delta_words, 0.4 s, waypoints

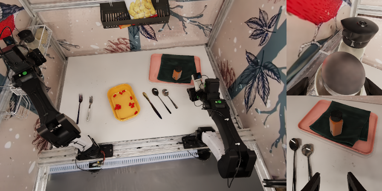R 266 792 467, -23 65 73, 95 0 30, 41. L -566 560 524, -50 36 78, 84 0 54, 84. Camera 945, -2 88 48, 100 2 0

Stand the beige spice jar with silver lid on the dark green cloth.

R left 1 tipaway 0 open 1 L left 5 up 1 away 10 tipaway 1 open 1
